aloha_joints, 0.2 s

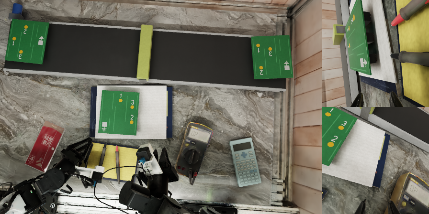R joints 66 66 36 -33 46 29, 206 -134 127, 77 1 -64, 28 -90 33, 26. L joints -52 73 4 39 -18 72, 215 107 55, 74 -47 -48, -48 13 -87, 30. Camera 252 -144 981, 11 2 -99, 7 -100 -1
[-0.911, 1.272, 0.065, 0.685, -0.316, 1.256, 0.32, 1.156, 1.144, 0.624, -0.579, 0.794, 0.508, 0.28]

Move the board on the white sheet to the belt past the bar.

[-0.932, 1.298, 0.078, 0.783, -0.324, 1.265, 0.34, 1.123, 1.101, 0.591, -0.552, 0.788, 0.434, 0.29]
